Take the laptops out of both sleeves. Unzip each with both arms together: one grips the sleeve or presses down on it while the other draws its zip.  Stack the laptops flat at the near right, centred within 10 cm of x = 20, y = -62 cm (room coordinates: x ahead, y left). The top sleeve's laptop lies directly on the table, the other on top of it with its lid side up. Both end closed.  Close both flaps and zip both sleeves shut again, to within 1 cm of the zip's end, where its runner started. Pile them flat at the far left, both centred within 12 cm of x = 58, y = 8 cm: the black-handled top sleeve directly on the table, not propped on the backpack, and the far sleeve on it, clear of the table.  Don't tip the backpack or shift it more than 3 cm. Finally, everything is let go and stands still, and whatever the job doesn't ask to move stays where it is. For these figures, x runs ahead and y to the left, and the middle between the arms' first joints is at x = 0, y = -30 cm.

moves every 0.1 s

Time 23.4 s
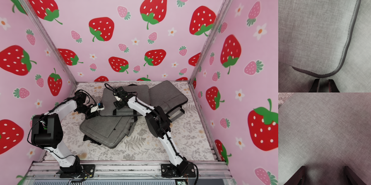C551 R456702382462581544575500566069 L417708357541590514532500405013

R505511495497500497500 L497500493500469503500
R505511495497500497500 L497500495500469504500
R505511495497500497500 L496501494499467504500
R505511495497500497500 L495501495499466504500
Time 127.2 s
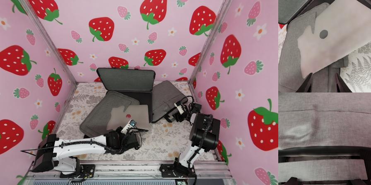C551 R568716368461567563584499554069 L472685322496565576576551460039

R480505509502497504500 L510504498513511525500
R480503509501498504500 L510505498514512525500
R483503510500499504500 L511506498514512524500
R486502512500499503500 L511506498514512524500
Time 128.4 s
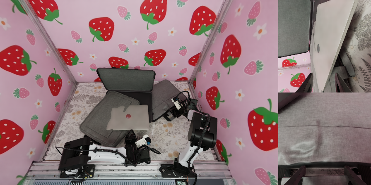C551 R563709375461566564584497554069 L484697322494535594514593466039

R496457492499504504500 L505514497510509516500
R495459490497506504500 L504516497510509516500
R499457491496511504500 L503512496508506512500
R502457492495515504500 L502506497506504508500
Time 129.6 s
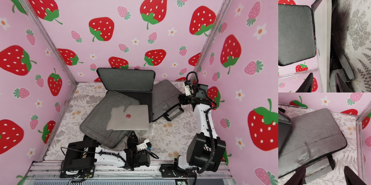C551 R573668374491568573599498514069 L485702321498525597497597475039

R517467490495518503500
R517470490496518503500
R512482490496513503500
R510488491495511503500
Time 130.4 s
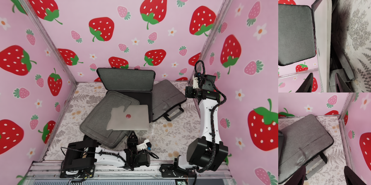C551 R581653372506570572600499492069 L485702321498525597497597475039

R507498498497506502500
R506499497497505502500
R506498498498505502500
R506497498498505502500
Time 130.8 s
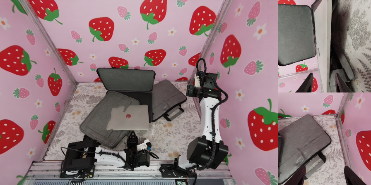C551 R583651371510571570599498487069 L485702321498525597497597475039

R505498499499505502500
R503500499499504502500
R502503499499502503500
R501503499499502503500
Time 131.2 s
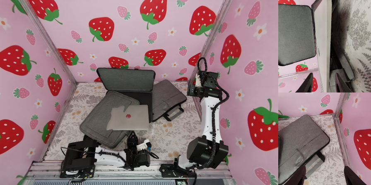C551 R584650371512571569599498485069 L485702321498525597497597475039

R500502500
R499502501
R499502501
R499502501
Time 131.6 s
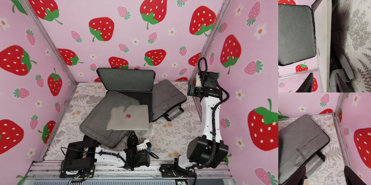C551 R585650371512572569599500483069 L485702321498525597497597475039

hold
hold
hold
L500508512
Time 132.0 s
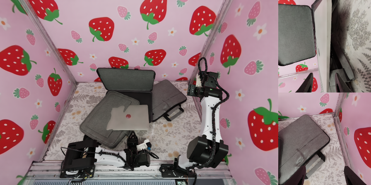C551 R585650371512572568598500483069 L485702321498525597496597475039

L500515522499500500500
L501516526
L505512528
L509507525499501497500
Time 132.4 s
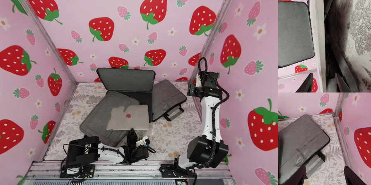C551 R585650371512572568598500483069 L483706328496525597495597475039

L509505521499502497500
L508503515499502497500
L506504513
L505504512
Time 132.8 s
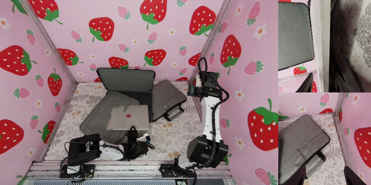C551 R585650371512572568598500483069 L485706332498525597496597475039

L504505512
L503504512
L503504512
L503504512
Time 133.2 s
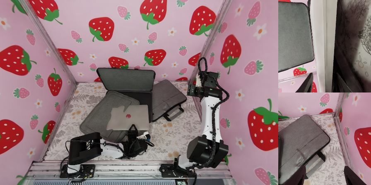C551 R585650371512572569599500483069 L485706336498525597496597475039

L503504511
L503505507
L503504505
L503504503
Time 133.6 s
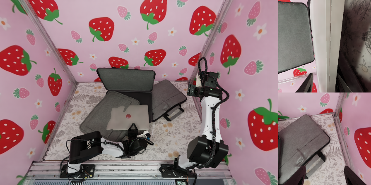C551 R585650371512572569599500483069 L485706337498525597496597475039

L502504503
L502504503
L502504503
L501504503
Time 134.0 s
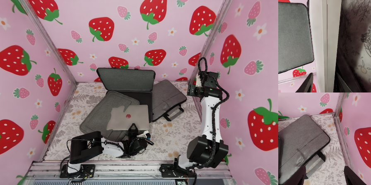C551 R585650371512572569599500483069 L485707337498526597496597474039

L501502502
hold
hold
hold
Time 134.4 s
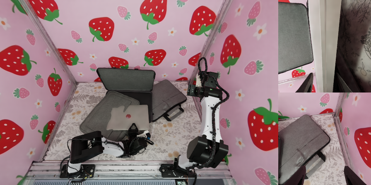C551 R585650371512572569599500483069 L486707338499526596497596474039

hold
L500498500500499500461
L500496500500499500461
L500497500499500501482
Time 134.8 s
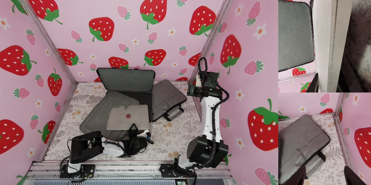C551 R585650371512572569599500483069 L486706338498524597499597476018

L499501499498501502482
L500502499497501502482
L500502499497501502490
L500502499497502502490
L500502499497502502490
L500502499498501502490
L499501499498501502490
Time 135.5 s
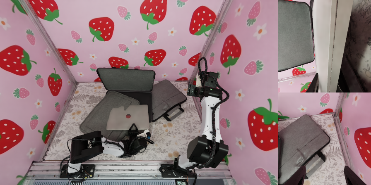C551 R585650371512572569599500483069 L486706338498524597499597476018

hold
hold
hold
L500502499
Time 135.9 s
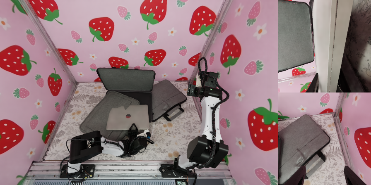C551 R585650371512572568599500483069 L486706338498525597499597475018

L500502499
L500502499
L500502499
L500493499501501501490
L500484499504501501490
L500476498506501500490
L500469497508500500490
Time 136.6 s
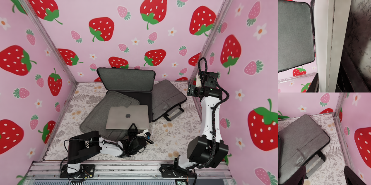C551 R585650371512572568599500483069 L485704338499525597498597475017

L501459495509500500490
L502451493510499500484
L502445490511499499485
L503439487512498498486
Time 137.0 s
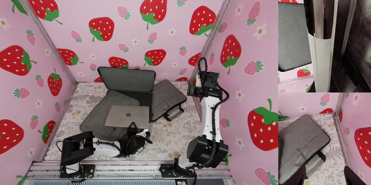C551 R585650371512572568599500483069 L486697337502523597493597477014

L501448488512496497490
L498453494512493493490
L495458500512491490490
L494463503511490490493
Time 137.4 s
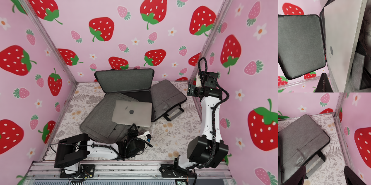C551 R585650371512572568599500483069 L487691333505520598488597481000

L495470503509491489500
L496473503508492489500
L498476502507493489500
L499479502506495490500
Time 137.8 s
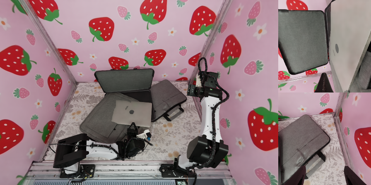C551 R585650371512572568599500483069 L486687334501515599492599485000

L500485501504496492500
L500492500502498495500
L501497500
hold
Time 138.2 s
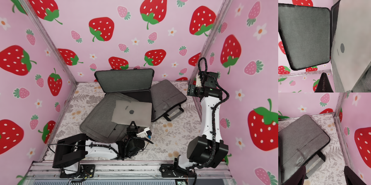C551 R585650371512572568599500483069 L486684334498512599497599488000

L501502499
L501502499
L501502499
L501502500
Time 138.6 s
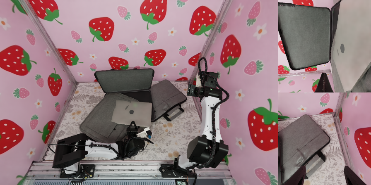C551 R585650371512572568599500483069 L486684334498512599499599488000

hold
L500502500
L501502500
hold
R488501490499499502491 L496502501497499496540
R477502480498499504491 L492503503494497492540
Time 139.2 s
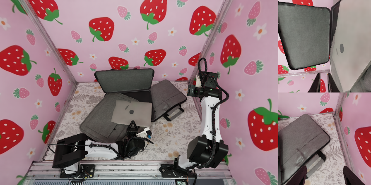C551 R584652370511573568598501483063 L485684334498513599501599487026

R470501474498498505494 L490503504493496489540
R463496469498498507500 L487503506491494488521
R461497467498498508500 L483507507490493488514
R463502468497499508500 L483509506490494489500
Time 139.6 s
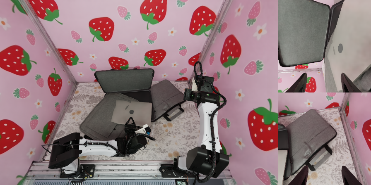C551 R575652363506574567599506485060 L483683336496521598516597480059

R462508468495499509500 L481510505489494489500
R461510469495499509500 L481510505489494488500
R463511470495499509500 L483508505490493488500
R463512470495499510500 L484507505490493487500
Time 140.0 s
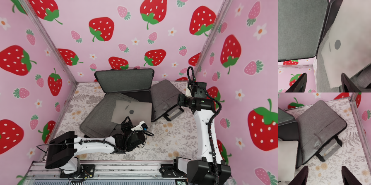C551 R563656355498577564598513487060 L479684337494531595530591472059

R463512472495500510500 L484507505490493487500
R464513474495500510500 L484507505490494488500
R463515475495500510500 L484506505490494488500
R464517476495500510500 L485505505489494487500
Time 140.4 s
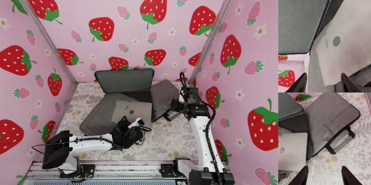C551 R551661348489579561597522489060 L475685339493540591545583467059

R466516478495500509500 L486505505490494488500
R466516482496500509500 L486505505490494487500
R465516486497501510500 L486506504489494487500
R467515489497501510500 L486506503490494488500
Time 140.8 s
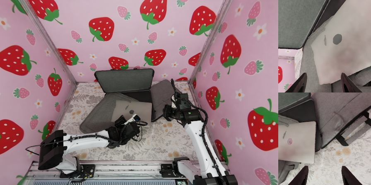C551 R539668342480581555595530490060 L471686341494549587558572463059

R467515493498502509500 L486506503489494488500
R466516496499502509500 L486507503489494487500
R466516497499501509500 L486507504489494488500
R469518500501502506500 L486507503490494488500
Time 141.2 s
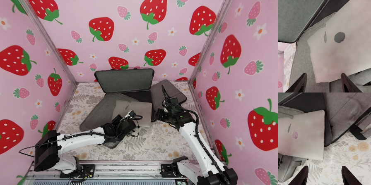C551 R528676339472582550592537490060 L467686342496558582571559461059

R470520504502503504500 L486508502489494488500
R473522506503503502500 L486508502489495489500
R476525509503504501500 L485509502489495489500
R477526512504505500500 L485510501489495488500
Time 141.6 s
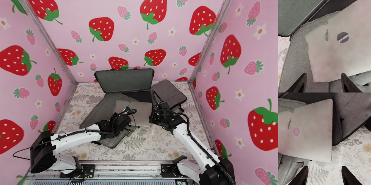C551 R520685339470582549591540490060 L464686344500564577580546462059

R478524513504505500500 L486512500489496489500
R486513512504504500500 L484514500487495487500
R495501511505504500500 L482515501485494486500
R500494509505504500500 L481515501484493484500
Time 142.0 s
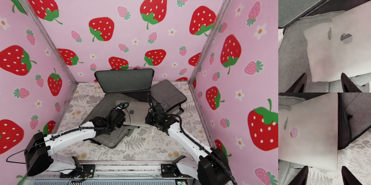C551 R514692341470581550591540489060 L459686347506571570590526465059

R501495505504503499500 L481515500484494483500
R502497502503502499500 L483516498483494482500
R502498501 L483516497483495481500
R501498500 L485515498483495481500
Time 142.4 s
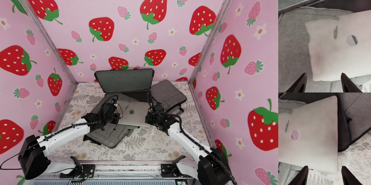C551 R514691342471580552591540488060 L453686349514577563596506471059

R501497500 L485515497483495480500
R500497500 L493514495487498486500
R501497500 L494514494487498487500
L495512494488499488500
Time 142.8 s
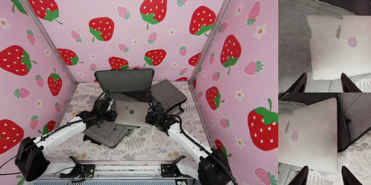C551 R514691342472580553591540488060 L449688350525580554596484479059

L491512497488497488500
L493511496491498492500
L495511494492499493500
L495511494491500493500
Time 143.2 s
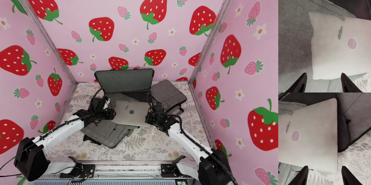C551 R514691342472580553591540488060 L447688351531581550595473484059

L491511496491498491500
L491510497491498491500
L495511495492499493500
L498510494494501496500
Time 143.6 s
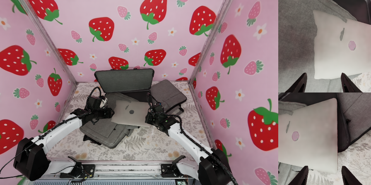C551 R514691342472580553591540488060 L445688352536580548593465490059

L500510493495502498500
L499510494496502500500
L498511495496501500500
L497511495496501501500
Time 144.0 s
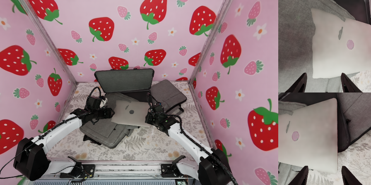C551 R514691342472580553591540488060 L445689351538580546592463490059

L497510495497501501500
L498507497
L499505498
L500503500
